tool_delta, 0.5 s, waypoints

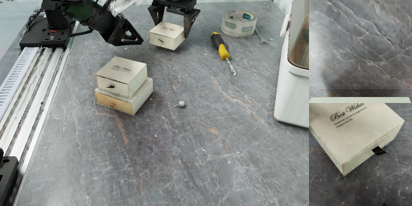R -54 338 669, 71 62 32, 42 -2 -91, 28. L 49 350 742, -4 100 1, 88 4 -48, 79. Camera 388, 0 64 77, 100 1 0

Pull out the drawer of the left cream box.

R500500500500500500501 L498517487498502549498
